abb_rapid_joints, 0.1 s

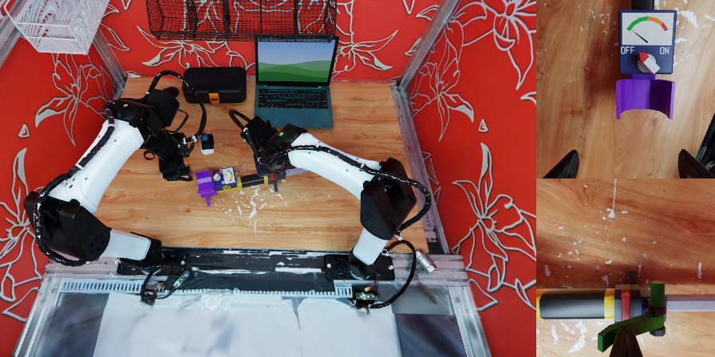R joints 50 99 81 -54 13 33, 272 -38 124, 34 7 -94, 25 -97 2, 0. L joints -15 81 75 -77 12 60, 236 199 174, 6 -24 -97, -97 -25 0, 78. Camera -154 -33 869, 46 0 -89, 2 -100 1
T_ROB_R: MoveAbsJ [50.1,99.4,80.9,-54.1,12.7,32.9], vmax, fine, tool0;
T_ROB_R: g_MoveTo 0.0;
T_ROB_L: MoveAbsJ [-14.7,80.7,75.5,-77.3,12.5,60.0], vmax, fine, tool0;
T_ROB_L: g_MoveTo 77.8;

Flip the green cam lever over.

T_ROB_R: MoveAbsJ [50.7,101.7,77.6,-52.2,11.4,34.3], vmax, fine, tool0;
T_ROB_L: g_MoveTo 78.1;
